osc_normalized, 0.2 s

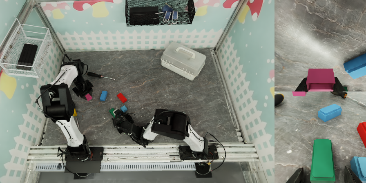R 205 137 19, 71 61 -36, 65 -76 2, 55. L 318 314 70, -12 -9 -99, 64 -76 -1, 31. Camera -165 4 948, 50 1 -86, -1 -100 -2

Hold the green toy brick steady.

[0.000, 0.004, -0.005, 0.000, 0.000, 0.000, -0.22, -0.009, -0.018, -0.002, 0.000, 0.000, -0.005, 1.00]
